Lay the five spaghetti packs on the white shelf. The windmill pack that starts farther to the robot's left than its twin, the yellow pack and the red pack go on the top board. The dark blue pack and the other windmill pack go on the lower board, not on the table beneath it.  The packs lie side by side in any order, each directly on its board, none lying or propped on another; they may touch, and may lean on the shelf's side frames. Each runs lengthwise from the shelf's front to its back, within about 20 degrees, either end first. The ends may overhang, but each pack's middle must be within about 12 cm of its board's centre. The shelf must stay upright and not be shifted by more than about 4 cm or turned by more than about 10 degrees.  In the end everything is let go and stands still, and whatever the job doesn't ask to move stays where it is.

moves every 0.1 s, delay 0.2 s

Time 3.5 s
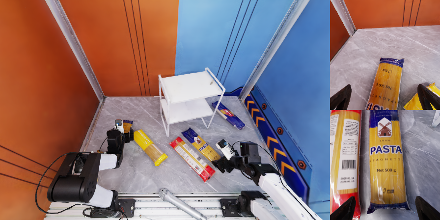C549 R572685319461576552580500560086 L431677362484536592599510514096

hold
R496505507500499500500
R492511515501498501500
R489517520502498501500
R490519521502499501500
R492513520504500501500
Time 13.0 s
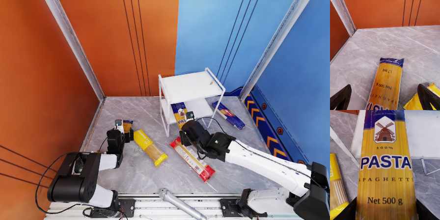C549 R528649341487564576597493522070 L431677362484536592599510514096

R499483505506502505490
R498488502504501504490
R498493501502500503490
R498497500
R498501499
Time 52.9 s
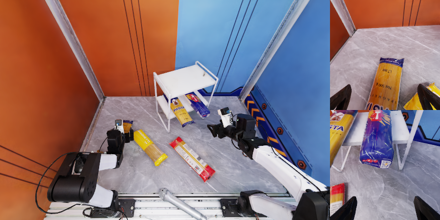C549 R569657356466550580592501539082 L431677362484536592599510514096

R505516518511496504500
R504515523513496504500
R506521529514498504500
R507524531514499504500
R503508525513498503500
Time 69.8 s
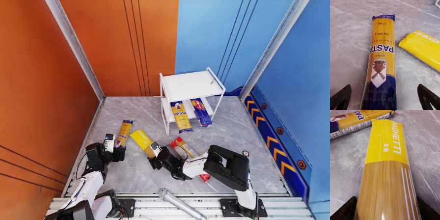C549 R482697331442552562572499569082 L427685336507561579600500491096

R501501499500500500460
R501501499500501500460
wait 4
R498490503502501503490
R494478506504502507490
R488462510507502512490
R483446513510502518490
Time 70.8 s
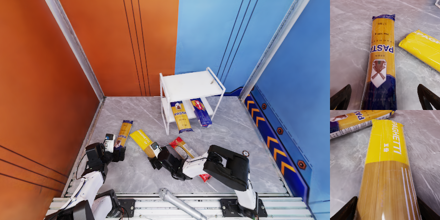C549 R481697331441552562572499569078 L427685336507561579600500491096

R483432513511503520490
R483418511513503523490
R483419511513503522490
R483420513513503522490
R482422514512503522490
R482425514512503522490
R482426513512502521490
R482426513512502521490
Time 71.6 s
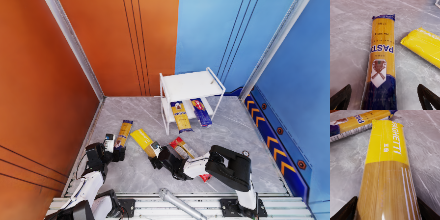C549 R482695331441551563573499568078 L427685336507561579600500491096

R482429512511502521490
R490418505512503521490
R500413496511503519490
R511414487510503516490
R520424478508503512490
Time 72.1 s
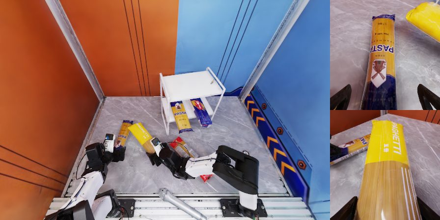C549 R481681333438540568575502567078 L427685336507561579600500491096

R525442475506503506490
R529457474504503501490
R531465475503504499490
R533467475503504498490
R533465475503504498490
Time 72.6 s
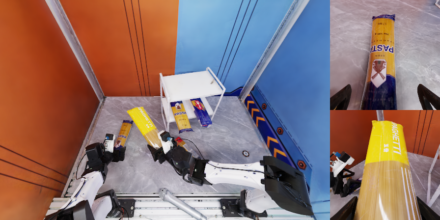C549 R488646325436519575577508564078 L427685336507561579600500491096

R533464475503504498490
R534465476504504497490
R535468478504505496490
R536468482504506495490
R536466484504507494490
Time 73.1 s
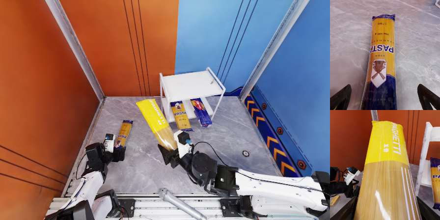C549 R502625315439510579580510560078 L427685336507561579600500491096

R538462492503509494490
R539457498503510494490
R540461511502513493490
R538468520501514491490
R529483528498513489490
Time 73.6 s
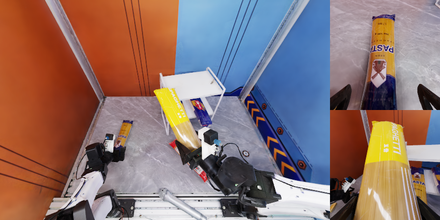C549 R517609310447505585585509553078 L427685336507561579600500491096

R522495535496512487490
R514502535495510486490
R504507536493507487490
R498510538492505488490
R496511539491503489490
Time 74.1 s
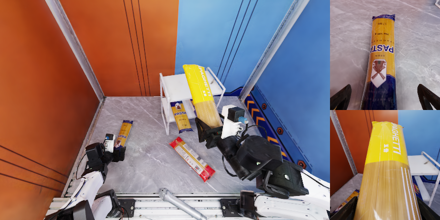C549 R537593322471504596595508529078 L427685336507561579600500491096

R495512541490503491490
R494512542490502493490
R492511539490501494490
R490511536491500495490
R488509530492498497490
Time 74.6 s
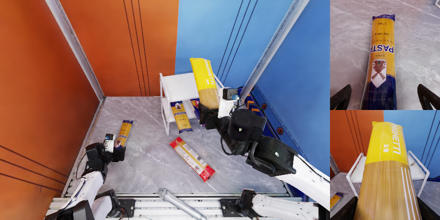C549 R542593338485514598599501515078 L427685336507561579600500491096

R487508526494498498490
R488506523495497498490
R488505518496497499490
R488504516497497499490
R488503515498497499490
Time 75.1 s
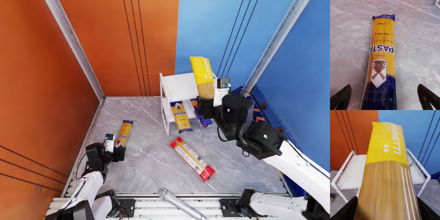C549 R543595348490521597599498511078 L427685336507561579600500491096

R488502516498497499490
R488502517498497499490
R488502516498497499490
R488502515498497499490
R488503513499497499490
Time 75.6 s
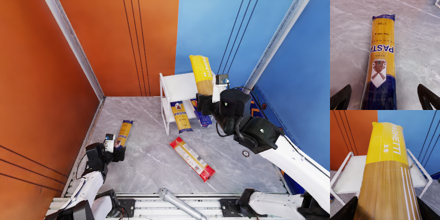C549 R543594351490523597599499511078 L427685336507561579600500491096

R489503511499497499490
R489503509499497499490
R489503509499497499490
R489503509499497499490
R489503509499497499490
R490503507499497499490
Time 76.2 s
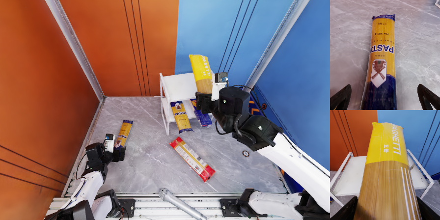C549 R542594353490523597599499511078 L427685336507561579600500491096

R494501504
R497497501
R500495500
R501495500
R501498500
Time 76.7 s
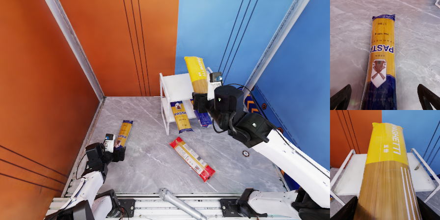C549 R539596355487525596599497514078 L427685336507561579600500491096

hold
hold
R498504514498499500490
R496509528495498500490
R494511531494498500490
R490519533491496499490
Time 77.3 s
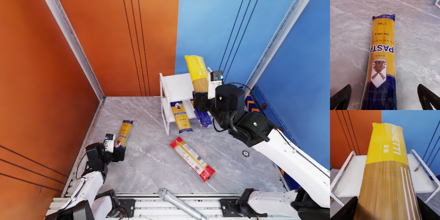C549 R540595357487525596599498513078 L427685336507561579600500491096

R487523531489494498490
R487520526490494499490
R489522526490495499490
R491523522490495498490
R491520520490495499490
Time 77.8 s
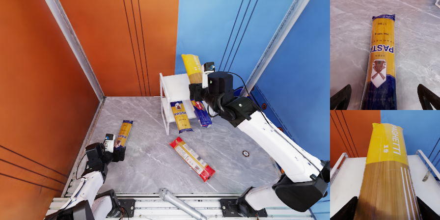C549 R538599371487532594599499514078 L427685336507561579600500491096

R493520516491496499490
R494519511492496499490
R495517507493497499490
R495515506494497499490
R496511503495498499490
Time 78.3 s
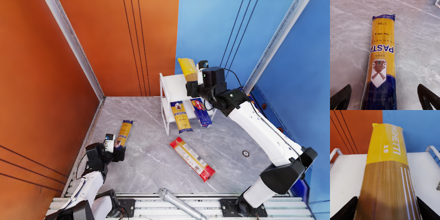C549 R536606380484541590598499518078 L427685336507561579600500491096

R497511502496498499490
R498512501496498499490
R498513501496498499490
R498515502496499499490
R498514502496499499490
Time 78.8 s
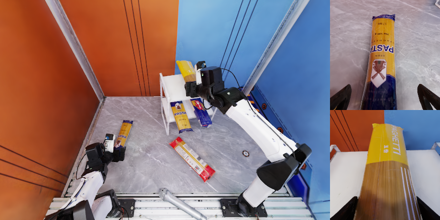C549 R535608382483544588598500519078 L427685336507561579600500491096

R497513501496499499490
R498511500497499499490
R499509499497499499490
R499507498
R499507498
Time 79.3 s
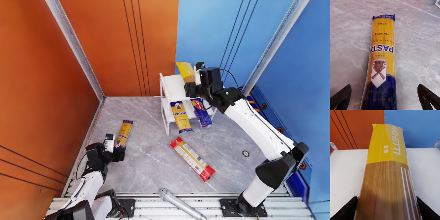C549 R535610383483545588598499519078 L427685336507561579600500491096

R499507498
R499506499
R500505499
R500504500
R500502500
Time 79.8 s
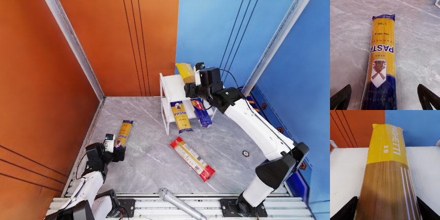C549 R535611383482546587598500520078 L427685336507561579600500491096

hold
hold
hold
R500500500500500500520 L500500500500500500490
R500500500500500500520 L500500500500500500490
R500500500500500500518 L500500500500500500494
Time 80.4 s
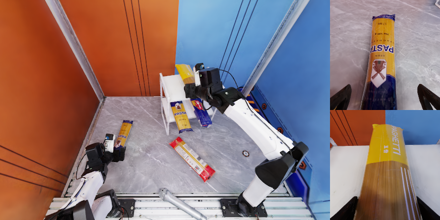C549 R535612383482547586598499520078 L427685336507561579600500491096

R502512496496500498500
R504525493491500495500
R504527493491500495500
R504527493491500495500
R504524493491500495500
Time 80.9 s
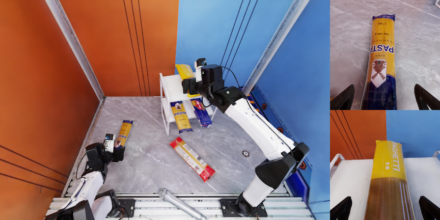C549 R534605385480539590598502520097 L427685336507561579600500491087

R505508485497500497500
R506493478502500499500
R507479470508500501500
R507465467512500503500
R502467474512500503500
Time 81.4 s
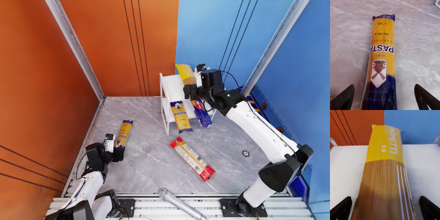C549 R537611380483545588598499520097 L427685336507561579600500491087

R501476476510499503500
R502489476508498502500
R503507470503496500500
R503512467501495500500
R502512468500494500500
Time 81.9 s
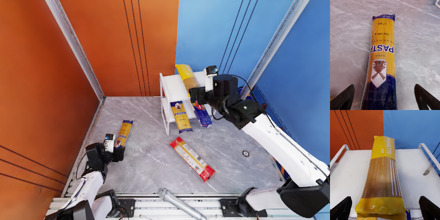C549 R541604367481536591598500520097 L427685336507561579600500491087

R500518470498493500500
R498524471497492500500
R496529471495491500500
R495531471495491499500
R495531472495491499500
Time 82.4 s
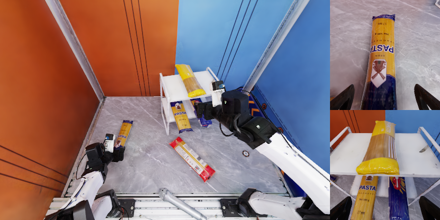C549 R545612353478540589597499525097 L427685336507561579600500491087

R495533471494491499500
R496535472494491499500
R496536472493490498500
R496537472493490498500
R496538472492490497500
